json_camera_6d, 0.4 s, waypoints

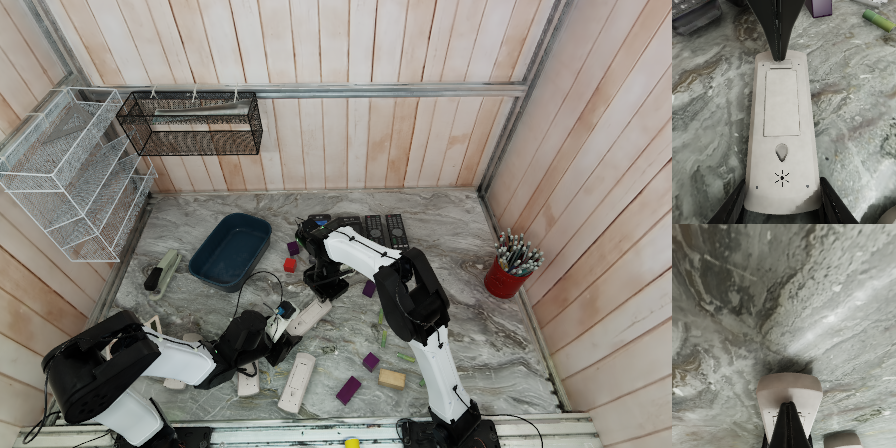R -34 195 946, -11 71 70, 70 55 -45, 0. L -112 273 915, 59 -3 81, 68 56 -47, 48. Camera 891, -1 -64 -77
{"right": {"position": [-0.034, 0.195, 0.946], "rotation": [0.705, -0.436, 0.559, 0.700, 0.554, -0.451], "gripper": 0.000}, "left": {"position": [-0.112, 0.273, 0.915], "rotation": [0.436, -0.830, -0.348, 0.682, 0.557, -0.474], "gripper": 0.048}}

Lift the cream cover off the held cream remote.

{"right": {"position": [-0.031, 0.198, 0.950], "rotation": [0.708, -0.443, 0.550, 0.700, 0.546, -0.461], "gripper": 0.000}, "left": {"position": [-0.113, 0.273, 0.915], "rotation": [0.435, -0.830, -0.349, 0.682, 0.557, -0.474], "gripper": 0.036}}
